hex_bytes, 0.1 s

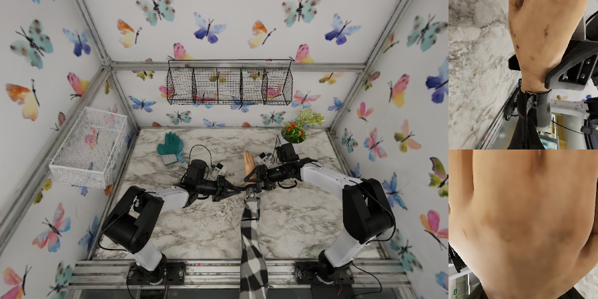R 116 739 425, -85 52 -1, 52 85 1, 60. L 55 733 382, 97 26 1, 26 -97 3, 2. Camera 881, 1 78 63, 100 -1 0

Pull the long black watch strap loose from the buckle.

8017F9802807801808C5E8008497E988C80680BFFF
